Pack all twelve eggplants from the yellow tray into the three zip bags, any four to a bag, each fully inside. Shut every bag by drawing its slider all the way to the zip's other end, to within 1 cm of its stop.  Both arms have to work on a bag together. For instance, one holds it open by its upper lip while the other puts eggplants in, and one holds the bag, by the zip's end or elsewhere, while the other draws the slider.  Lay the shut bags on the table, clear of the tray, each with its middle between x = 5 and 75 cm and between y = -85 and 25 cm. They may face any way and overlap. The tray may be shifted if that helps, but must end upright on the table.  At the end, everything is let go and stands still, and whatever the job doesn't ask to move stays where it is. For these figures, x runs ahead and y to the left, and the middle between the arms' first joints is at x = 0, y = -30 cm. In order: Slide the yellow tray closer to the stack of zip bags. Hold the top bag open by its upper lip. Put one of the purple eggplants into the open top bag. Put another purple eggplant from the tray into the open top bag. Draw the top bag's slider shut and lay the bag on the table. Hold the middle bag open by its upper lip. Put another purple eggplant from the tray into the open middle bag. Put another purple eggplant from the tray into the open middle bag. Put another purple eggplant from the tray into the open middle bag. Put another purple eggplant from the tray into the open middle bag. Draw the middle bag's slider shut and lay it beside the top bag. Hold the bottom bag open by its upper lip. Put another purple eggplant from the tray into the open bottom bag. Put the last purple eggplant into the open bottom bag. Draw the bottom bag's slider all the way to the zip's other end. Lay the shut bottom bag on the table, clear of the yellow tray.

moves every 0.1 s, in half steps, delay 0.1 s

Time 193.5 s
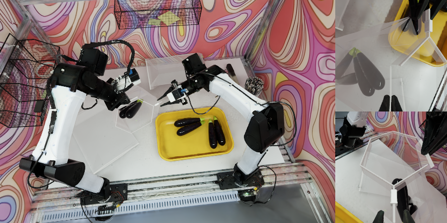C560 R488650345412533466453447571023 L459642343543587524551498414001

R500504502
hold
R500502502500500500477
R500502500498500500477
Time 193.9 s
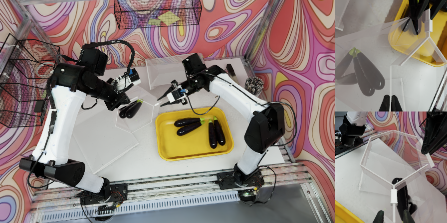C560 R488650346412534467453447570015 L459642343543587524551498414001

R500500500498500500493
hold
hold
hold
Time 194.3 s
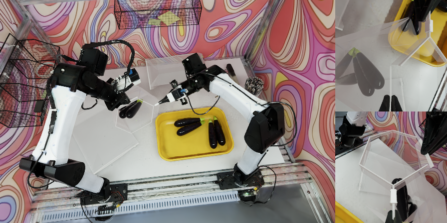C560 R487650346412534467453447571002 L459642343543587523551498414001

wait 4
L502500500500502500518
L500500500500502500518
L500500500500500500513
hold
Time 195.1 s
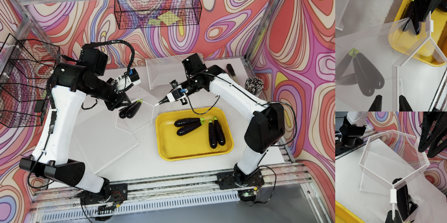C560 R488650345412534466453448571002 L459642343543587523551498414017

hold
hold
L504486502504498500500
L508470505508498501500
R501502506 L517462514516498497500
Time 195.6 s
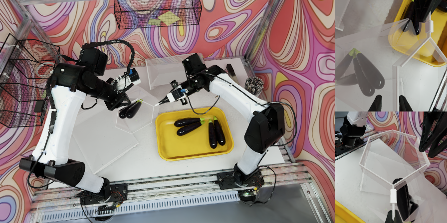C560 R488650345412534466453448571002 L459641343543587524550499414017

R505506507 L524466520522496498500
R509510511502498502499 L534480525530496497500
R513514515 L541480532541494494500
R514518519 L546488528549496492500
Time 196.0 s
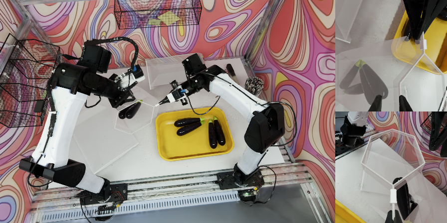C560 R488651345412534466452448571002 L464637345545583531548507413017

R516516523 L552486531555496489500
R518512526 L558498529557496489500
R518510526 L564504528557498489500
R518510526 L568504530561498487500
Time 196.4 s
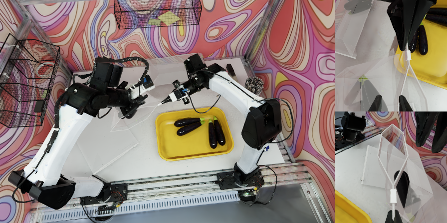C560 R490655349413536467452448571002 L473642343549575544544523413017

R520512526 L567498536564496485500
R513506517 L565490540564496482500
R507500509 L560478543562494479500
R502494500 L543466542552492480500
